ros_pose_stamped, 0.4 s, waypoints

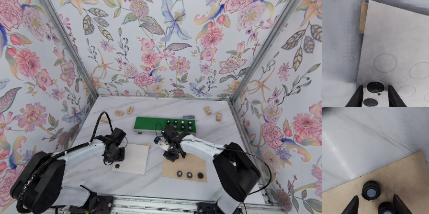R 259 -64 35, 11 19 -98, 89 -45 1, 49. L 221 232 22, 9 2 -100, 18 -98 0, 37. Camera -44 -36 809, 65 4 -76, 6 -100 -1
right_pose: {position: {x: 0.2585, y: -0.0636, z: 0.0347}, orientation: {x: -0.846, y: -0.523, z: -0.095, w: 0.052}}
right_gripper: {position: 0.0485}
left_pose: {position: {x: 0.2211, y: 0.2324, z: 0.0221}, orientation: {x: -0.995, y: -0.092, z: -0.044, w: 0.004}}
left_gripper: {position: 0.0368}

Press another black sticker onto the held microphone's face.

right_pose: {position: {x: 0.2548, y: -0.0587, z: 0.0194}, orientation: {x: -0.840, y: -0.535, z: -0.076, w: 0.052}}
right_gripper: {position: 0.0487}
left_pose: {position: {x: 0.2210, y: 0.2324, z: 0.0219}, orientation: {x: -0.995, y: -0.092, z: -0.044, w: 0.004}}
